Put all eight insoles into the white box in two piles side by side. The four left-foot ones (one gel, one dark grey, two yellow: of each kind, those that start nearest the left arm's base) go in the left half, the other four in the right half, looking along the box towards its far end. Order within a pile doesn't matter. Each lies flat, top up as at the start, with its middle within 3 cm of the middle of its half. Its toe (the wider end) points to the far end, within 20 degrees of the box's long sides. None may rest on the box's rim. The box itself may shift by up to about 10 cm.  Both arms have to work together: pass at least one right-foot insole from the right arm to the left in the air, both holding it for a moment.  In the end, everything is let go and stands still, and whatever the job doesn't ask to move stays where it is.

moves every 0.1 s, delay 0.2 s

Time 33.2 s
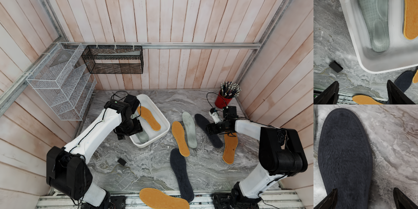C551 R588697368488589545595498530086 L467664337506599510593491536075

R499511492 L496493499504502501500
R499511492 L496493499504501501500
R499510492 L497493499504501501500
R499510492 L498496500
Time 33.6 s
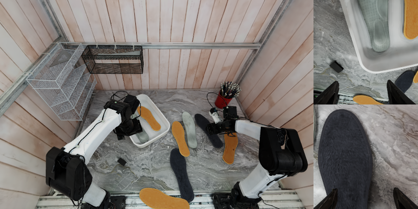C551 R588697368486588545595499530086 L466663337505599511593491535075

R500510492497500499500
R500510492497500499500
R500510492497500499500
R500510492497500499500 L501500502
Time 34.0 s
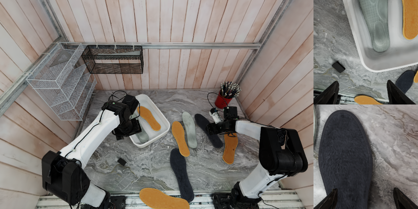C551 R588697368486588546595500530086 L465662336504599513594491534075

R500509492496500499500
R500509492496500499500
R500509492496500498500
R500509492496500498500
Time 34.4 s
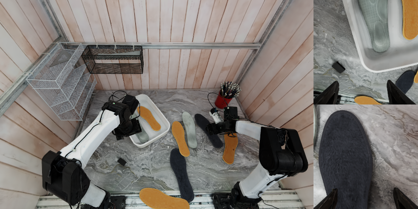C551 R588697368485588546595500530086 L466662337504599514594491534075

R501509492496500498500
R500494493496500499500
R500478495496500499500
R494472485496499499500
R488468477
R488472480
R488490481500498499500
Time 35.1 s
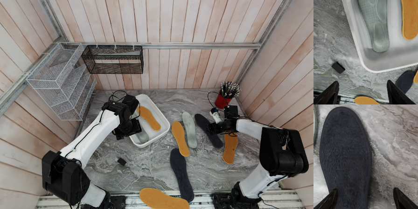C551 R588693365487589543595500530086 L466662337504599514594491534075

R491508482
R492516483
R493506492
R496501501504501501500
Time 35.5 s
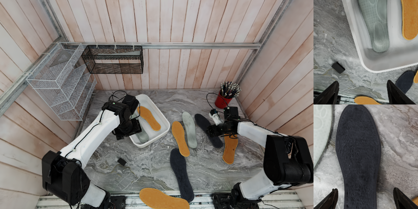C551 R585695359486591540595500532086 L466662337504599514594491534075

R497501504504501501500
R497503502503500501500
R497505501
R497506501
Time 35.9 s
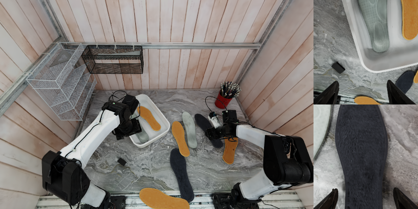C551 R584696359487590542595499532086 L466662337504599514594491534075

R497507500
R497507500
R497504500
R497504498
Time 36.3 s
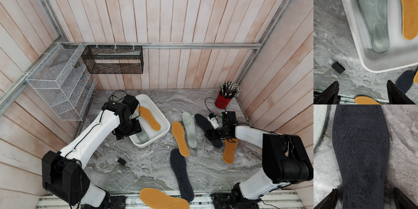C551 R584698359486589543595499532086 L466662337504599514594491534075

R497505496
R497505495
R498505495
R498505494
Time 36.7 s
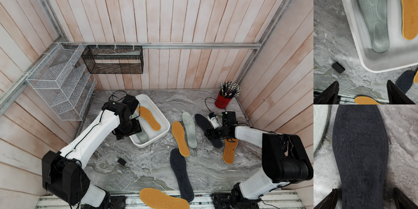C551 R584698360486588545595499532086 L466662337504599514594491534075

R498505494
R498505494
R498504494
R498504494
R498504494
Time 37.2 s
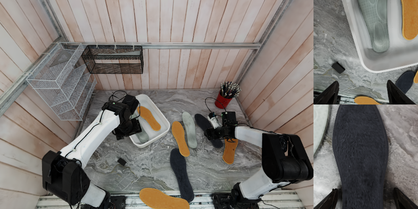C551 R584698360486588545595499532086 L466662337504599514594491534075

R499504494
R499504494
R499504494
R499504494497500499460
R498504494497500499460
R499505494497500499460
R500504495497500499460
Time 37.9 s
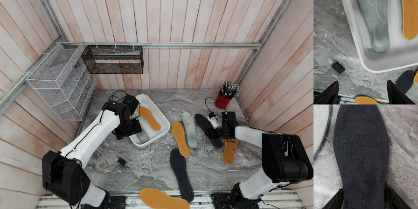C551 R583698360485588545595499532061 L466662337504599514594491534075

R500504494497500500460
R500504494497500500460
R497491495
R495479496
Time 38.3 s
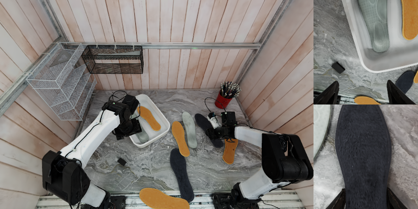C551 R583698360485588545595499532061 L466662337505599514594491534075

R477465501498499499490
R460452507499497499490
R448441515502497500490
R447434522505499501490
R449433523506501502490
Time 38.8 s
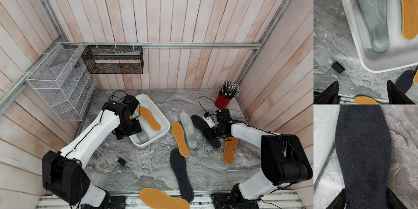C551 R572693359486592538593499537061 L466662337505599514594491534075

R451436523505502502490
R457447521504502502490
R463459519503502502490
R468466516502502501490
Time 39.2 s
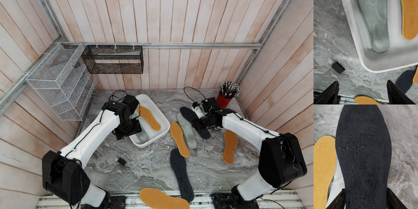C551 R554675366483589541591498541061 L466662337505599514594491534075

R479472513502503501490
R475469517505502502490
R471468518506501503490
R463465522507500504490
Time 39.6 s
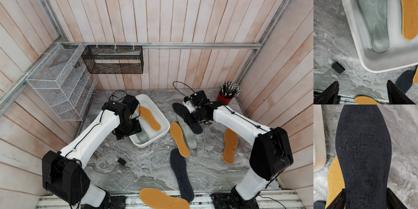C551 R545671368483591539591499542061 L466662337505599514594491534075

R470468519507501504490
R470470519507501505490
R468472519507501505490
R460471522509500505490
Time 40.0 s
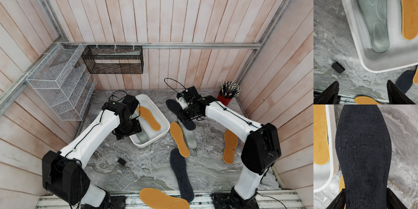C551 R535668372482590540590499543061 L466662337505599514594491534075

R468472519508500505490
R467473516508500505490
R466472517508501506490
R458472519509500506490
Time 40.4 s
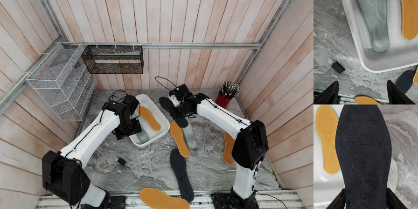C551 R524666375480588542589499545061 L466662337505599514594491534075

R465474515509500506490
R465475513508500506490
R465474513508501507490
R456471516510500508490
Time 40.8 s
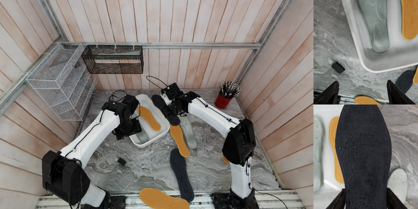C551 R512665377477587544588499548061 L466662337505599514594491534075

R465473512509500507490
R465479508507500507490
R464482508507501507490
R457484509507501507490
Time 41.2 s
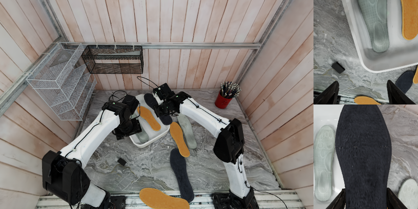C551 R501664378473585546587500550061 L466662337505599514594491534075

R465498508504500504490
R477510508501501501490
R490520510498502499490
R496509511
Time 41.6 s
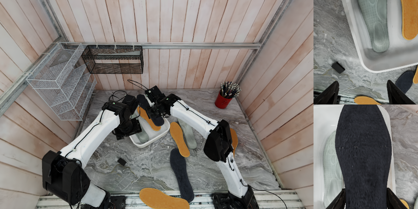C551 R489670378472585545586501552061 L466662337505599514594491534075

R498509512500502500490
R499508513500502500490
R497510515500502500490
R498509514500502500490
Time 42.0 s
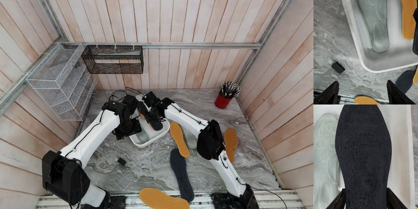C551 R489681378478589540586499551061 L466662337505599514594491534075

R499507512
R499501511502502502490
R497496512504502504490
R497496512504502504490
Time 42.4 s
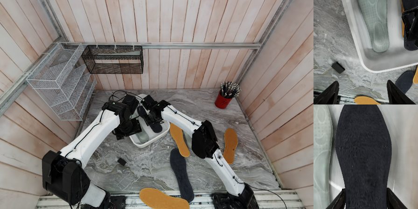C551 R489690378481591536586497551061 L466662337505599514594491534075

R497499512504502504490
R497497513504502504490
R497497513505502505490
R496497513505501505490
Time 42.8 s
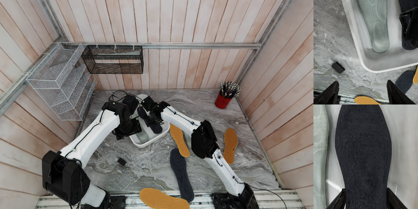C551 R489693378482592535586497551061 L466662337505599514594491534075

R497497513504502505490
R499497510503501503490
R501496509502501503490
R501496508502501502490
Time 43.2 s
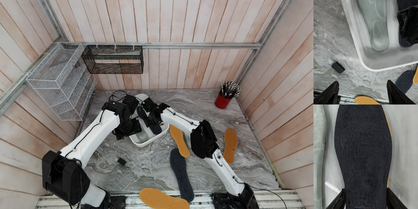C551 R488695379480591537586498551061 L466662337505599514594491534075

R502495507502501502490
R503495507
R503495507
R504494506
